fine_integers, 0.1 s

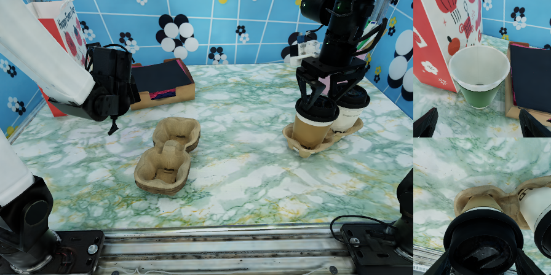R 258 -220 141, 0 0 -100, 36 -93 0, 69. L 384 283 100, 83 42 -35, 45 -89 0, 90. Camera -183 27 427, 75 0 -66, -2 -100 -1
25785,-22018,14128,-30854,-5767,28,6882,38372,28266,9982,-23215,-5552,-16022,8981

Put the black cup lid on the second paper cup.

25471,-21967,12531,-30911,-5776,1060,6390,38359,28287,9954,-23205,-5538,-16007,8872
